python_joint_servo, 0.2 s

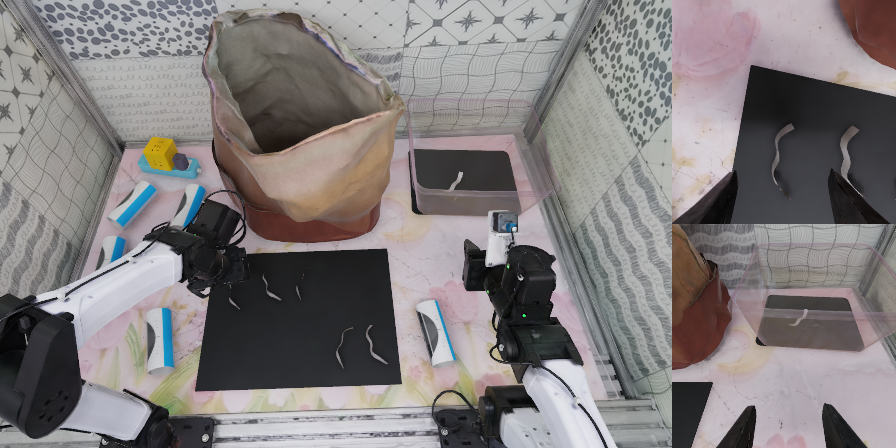R joints 0 38 23 -8 0 0, 288 -301 180, 91 0 -42, 1 -100 1, 44. L joints -25 87 55 -41 -11 -35, 300 202 76, 32 4 -95, 21 -98 3, 66. Camera -88 -40 850, 54 1 -84, -3 -100 -3
right.servo_j([0.002, 0.670, 0.397, -0.144, 0.003, -0.006])
right.gripper.move(0.044)
left.servo_j([-0.444, 1.516, 0.960, -0.713, -0.198, -0.610])
left.gripper.move(0.066)

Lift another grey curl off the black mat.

left.servo_j([-0.461, 1.539, 0.944, -0.734, -0.219, -0.642])
